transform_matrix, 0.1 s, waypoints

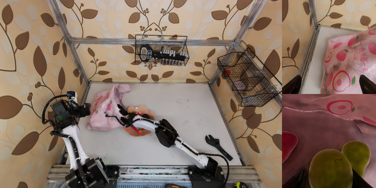R 376 321 33, 40 77 -50, 90 -24 36, 72. L 307 430 254, 84 4 -55, 10 -99 7, 93. Camera -140 83 917, 63 -1 -77, 0 -100 1
right matrix: -0.159 0.901 0.403 0.376 0.596 -0.238 0.767 0.321 0.787 0.362 -0.499 0.033; gripper: 0.072
left matrix: 0.539 0.099 0.837 0.307 0.114 -0.993 0.044 0.430 0.835 0.071 -0.546 0.254; gripper: 0.093

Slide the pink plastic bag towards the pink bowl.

right matrix: -0.060 0.929 0.365 0.367 0.667 -0.235 0.707 0.284 0.742 0.286 -0.606 0.098; gripper: 0.073
left matrix: 0.540 0.097 0.836 0.307 0.105 -0.993 0.048 0.430 0.835 0.062 -0.546 0.254
